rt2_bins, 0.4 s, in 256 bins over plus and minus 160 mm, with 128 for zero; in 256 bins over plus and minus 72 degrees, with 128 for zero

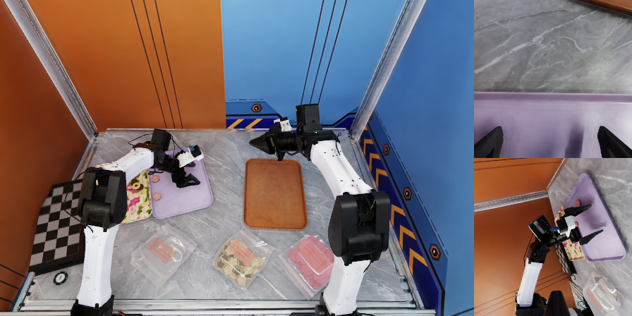R 457 -114 259, 32 87 -38, -23 -32 -92, 0. L 509 105 32, 19 -66 -73, -96 -29 1, 88. Camera -128 -62 881, 64 0 -77, 0 -100 -1

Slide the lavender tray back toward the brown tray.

0 128 128 128 128 128 128 255 132 118 124 128 128 128 15
